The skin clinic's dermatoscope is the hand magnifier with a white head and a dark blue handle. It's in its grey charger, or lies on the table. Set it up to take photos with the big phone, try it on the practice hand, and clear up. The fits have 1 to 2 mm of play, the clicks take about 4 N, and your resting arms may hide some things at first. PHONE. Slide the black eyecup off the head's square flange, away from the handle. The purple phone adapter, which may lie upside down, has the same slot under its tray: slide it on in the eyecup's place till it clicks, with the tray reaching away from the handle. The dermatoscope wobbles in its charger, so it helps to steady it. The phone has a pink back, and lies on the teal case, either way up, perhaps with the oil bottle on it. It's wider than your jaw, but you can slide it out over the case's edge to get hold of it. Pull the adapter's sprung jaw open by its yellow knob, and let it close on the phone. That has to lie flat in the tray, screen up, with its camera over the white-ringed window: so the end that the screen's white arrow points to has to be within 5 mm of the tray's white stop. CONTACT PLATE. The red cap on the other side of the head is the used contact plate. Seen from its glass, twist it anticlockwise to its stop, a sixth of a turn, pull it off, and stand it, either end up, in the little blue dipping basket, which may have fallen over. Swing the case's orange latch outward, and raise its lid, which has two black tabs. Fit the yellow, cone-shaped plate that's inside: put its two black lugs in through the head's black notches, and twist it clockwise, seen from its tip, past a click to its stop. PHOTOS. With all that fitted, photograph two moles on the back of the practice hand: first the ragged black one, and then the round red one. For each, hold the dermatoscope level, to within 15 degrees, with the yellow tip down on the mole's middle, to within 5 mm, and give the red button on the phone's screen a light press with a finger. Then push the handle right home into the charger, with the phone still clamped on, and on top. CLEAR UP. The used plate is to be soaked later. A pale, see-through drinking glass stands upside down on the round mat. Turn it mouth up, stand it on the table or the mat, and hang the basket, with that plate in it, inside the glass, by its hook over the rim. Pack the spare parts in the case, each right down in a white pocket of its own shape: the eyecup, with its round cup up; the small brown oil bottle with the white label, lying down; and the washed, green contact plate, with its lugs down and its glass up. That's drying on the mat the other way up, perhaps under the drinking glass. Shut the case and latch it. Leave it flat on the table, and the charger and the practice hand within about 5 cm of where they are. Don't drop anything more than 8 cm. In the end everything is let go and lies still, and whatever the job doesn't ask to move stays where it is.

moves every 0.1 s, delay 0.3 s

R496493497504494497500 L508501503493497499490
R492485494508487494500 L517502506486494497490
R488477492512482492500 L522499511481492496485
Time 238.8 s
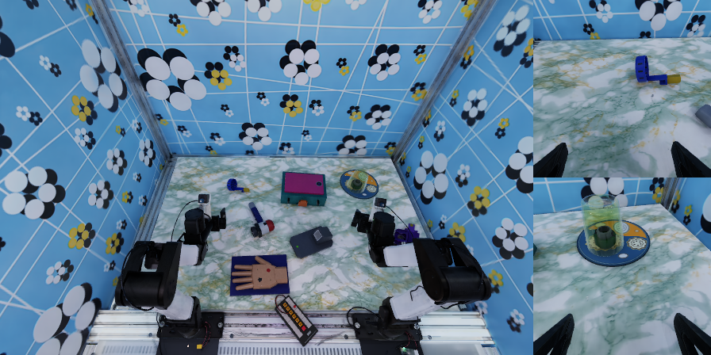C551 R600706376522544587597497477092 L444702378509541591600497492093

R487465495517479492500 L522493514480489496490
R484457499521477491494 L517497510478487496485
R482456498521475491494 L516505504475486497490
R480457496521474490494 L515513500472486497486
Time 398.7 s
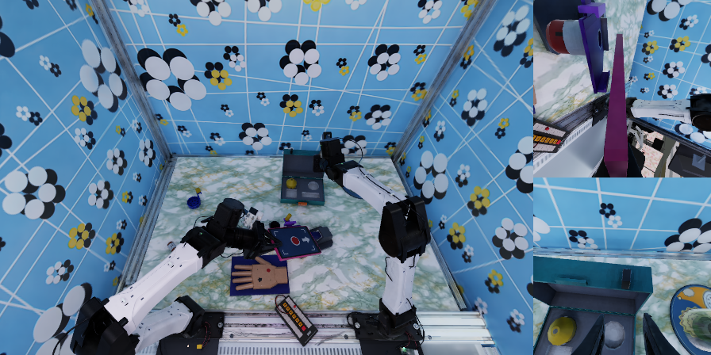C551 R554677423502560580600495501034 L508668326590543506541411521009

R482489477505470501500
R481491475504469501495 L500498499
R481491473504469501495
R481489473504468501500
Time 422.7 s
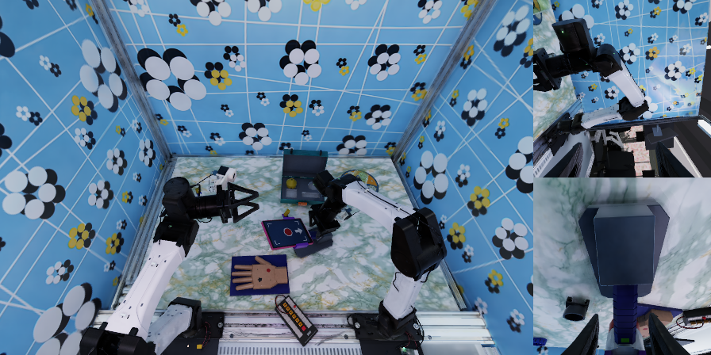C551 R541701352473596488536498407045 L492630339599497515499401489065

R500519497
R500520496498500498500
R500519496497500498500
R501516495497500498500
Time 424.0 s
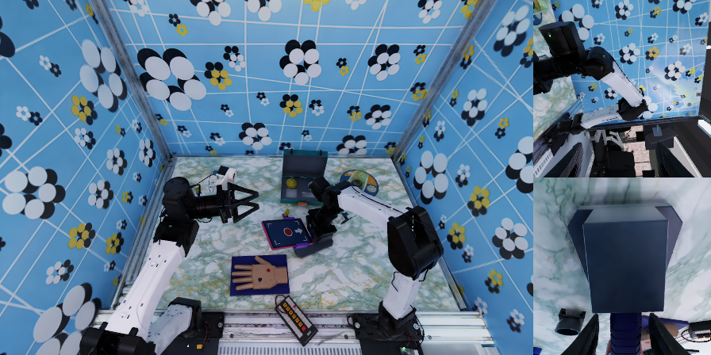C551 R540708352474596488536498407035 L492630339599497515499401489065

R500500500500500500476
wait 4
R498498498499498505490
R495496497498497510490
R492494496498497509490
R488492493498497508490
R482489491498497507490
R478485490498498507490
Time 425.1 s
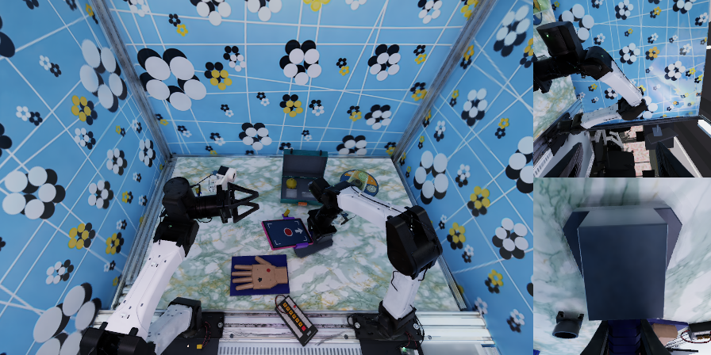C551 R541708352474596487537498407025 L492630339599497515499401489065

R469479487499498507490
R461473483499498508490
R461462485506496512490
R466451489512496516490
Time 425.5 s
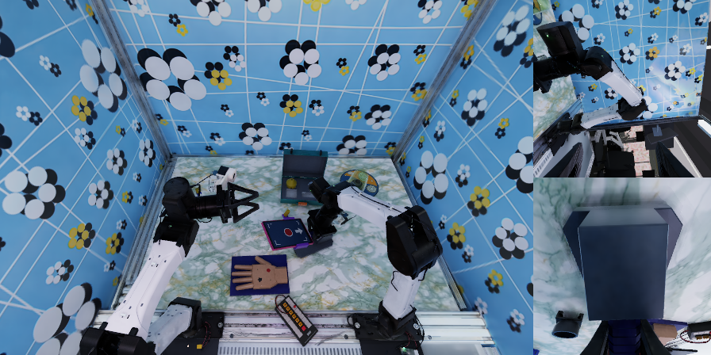C551 R540708351474596488537498407025 L492630339599497515499401489065

R474441495519496520490
R481434501524497522490
R486430507528497521490
R487427514532498521490
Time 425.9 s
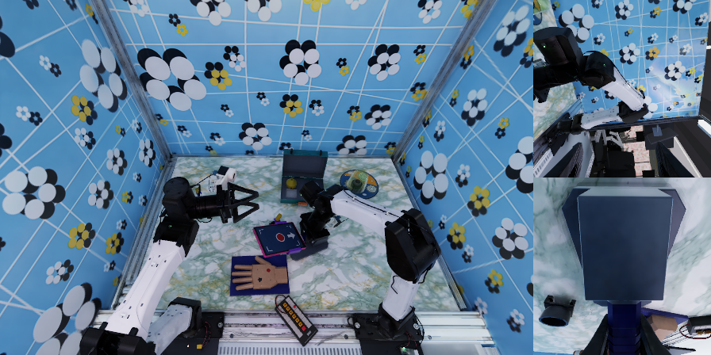C551 R532706347472596489541502409025 L492630339599497515499401489065

R486436513531497520490
R485445510529496519490
R485445511530495519490
R484440513532495520490
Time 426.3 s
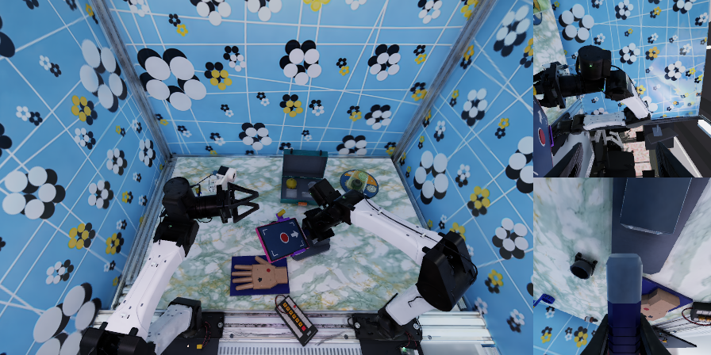C551 R531691346459591510540528413025 L492630339599497515499401489065

R483433514534495521490 L514500502
R482430514535495522490 L529499504
R482428514535494522490 L526499505
R483427514536495522490 L514498510501497501500
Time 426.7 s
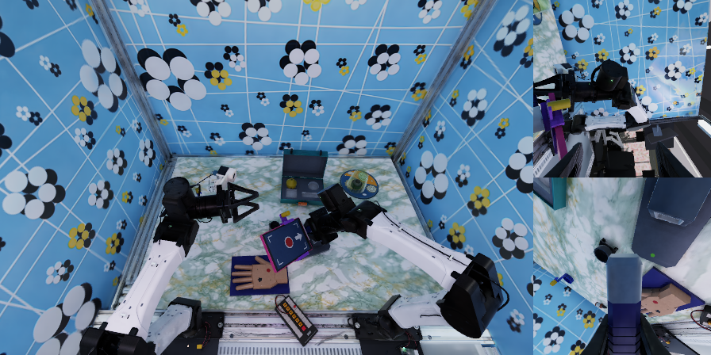C551 R530683345450583526539548422025 L492630339599497515499401489065

R483424514537495522490 L502493512503494500500
R483421513538495523490 L500491509504495500500
R485429512531496520490 L500490507504497500500
R486426511532496520490 L500490506504498500500
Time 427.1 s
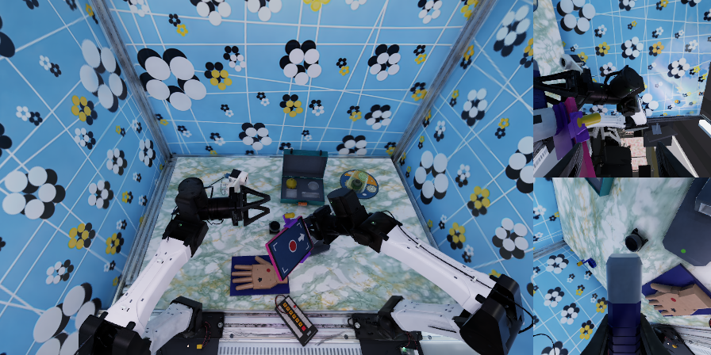C551 R528673346440569541536569437025 L500633338599498511499400493065

R487422510533495521490 L500491504504498499500
R488417507537495523490 L500497503
R489423506532496521490
R490418504533495522490
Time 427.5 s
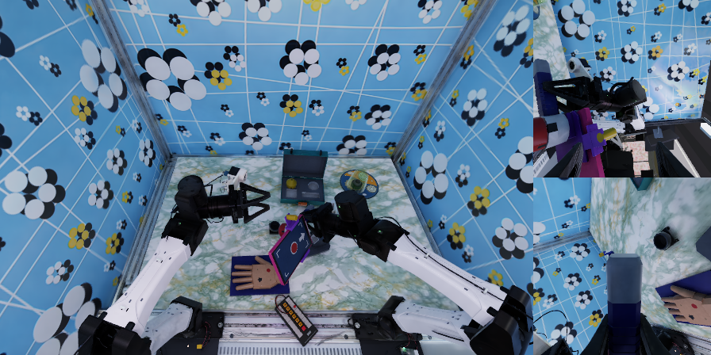C551 R526665348433555550531582452025 L500631340599498514500400490065

R491425504528496519490
R493423502530496520490
R494421500530496521490
R495427498527496519490
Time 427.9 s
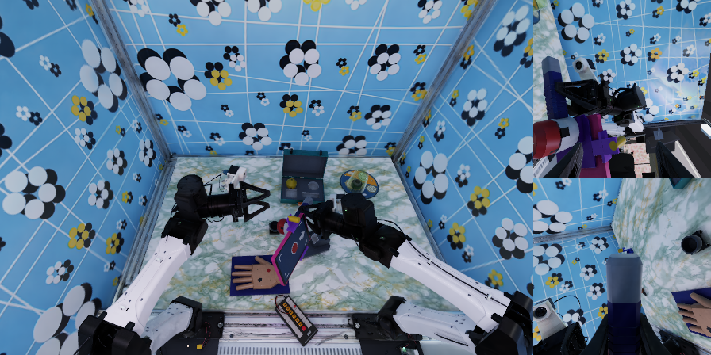C551 R524658349428540556525591468025 L500630340599498515499401490065

R496426497527496519490 L500502500
R497430496524496518490 L500503500
R498430495525496518490 L500503500
R498430494524496518490 L500503499
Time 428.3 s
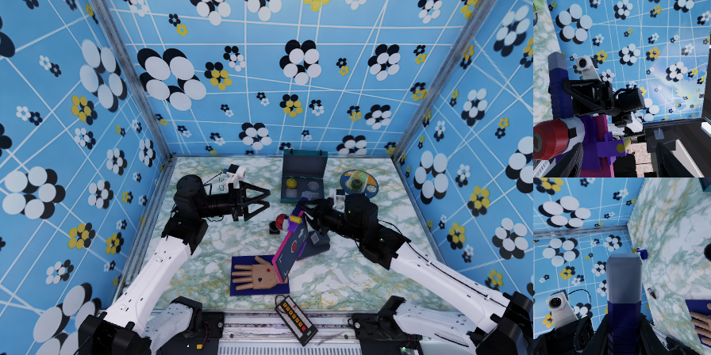C551 R523653351425529559521596479025 L500629340599497515499401488065

R499430494524496518490 L500503499
R500430494524496518490 L500502499
R500431493524497517490
R501433493524497517490
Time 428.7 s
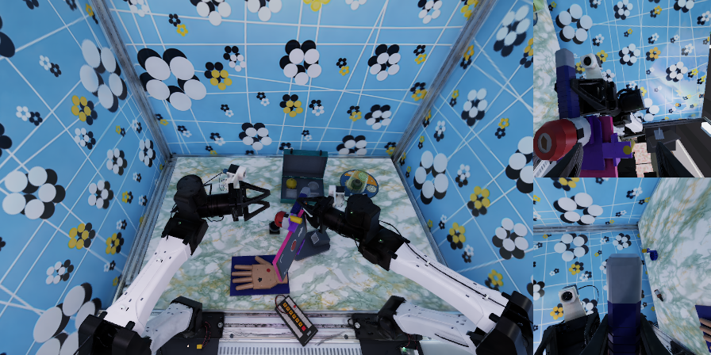C551 R522650351423523560518597486025 L500629340599497515499401488065

R502434493523497517490
R502437493521497516490
R503441493519498515490
R503444493517498514490
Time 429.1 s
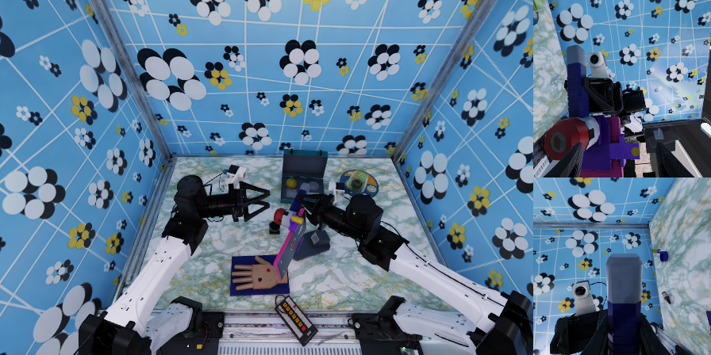C551 R521645352421514560513599494025 L500630340599497515499401489065

R504447493516498513490
R504448493516498513490
R504448493516498512490
R504450494515499512490
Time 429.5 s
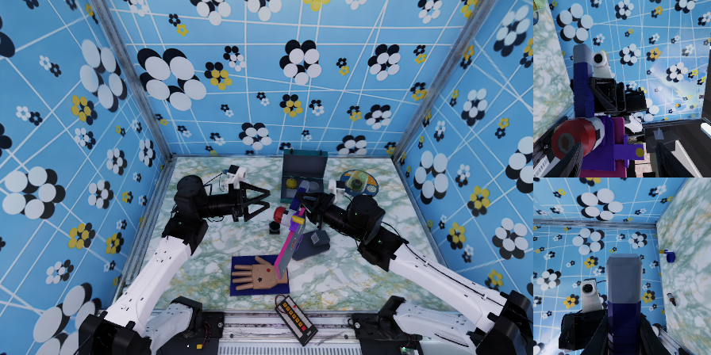C551 R520643351420510560511599498025 L500630340599497515499401489065

R505455495513500511490
R504462497511500509490
R503471499508500507490
R501479500506500505490
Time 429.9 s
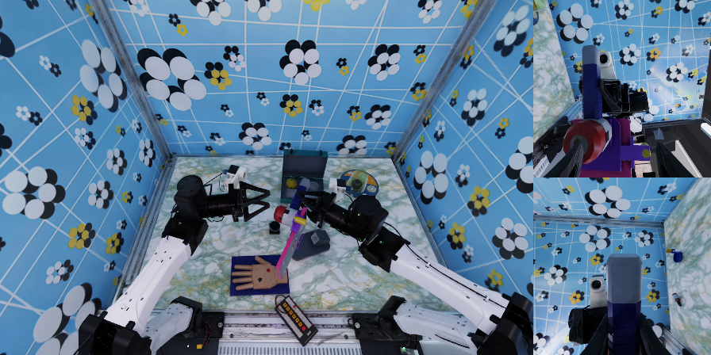C551 R520639350419504559507600503025 L500630340599497515499401489065

R501487501504501503490
R501495501
hold
R500503501
